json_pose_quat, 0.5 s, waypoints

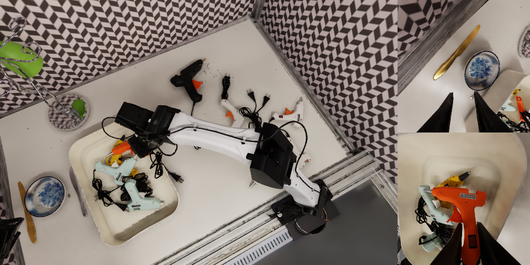R 379 92 77, 15 41 -90, 29 -89 -36, 27. L 310 481 106, 35 -11 -93, 67 -67 33, 35. Camera 146 5 750, 28 -14 -95, -45 -90 0
{"right": {"position": [0.379, 0.092, 0.077], "rotation": [0.200, -0.966, -0.130, -0.103], "gripper": 0.027}, "left": {"position": [0.310, 0.481, 0.106], "rotation": [0.122, 0.902, 0.391, 0.139], "gripper": 0.035}}

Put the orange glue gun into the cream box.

{"right": {"position": [0.375, 0.085, 0.072], "rotation": [0.182, -0.971, -0.125, -0.090], "gripper": 0.000}, "left": {"position": [0.311, 0.481, 0.106], "rotation": [0.122, 0.902, 0.390, 0.139], "gripper": 0.036}}
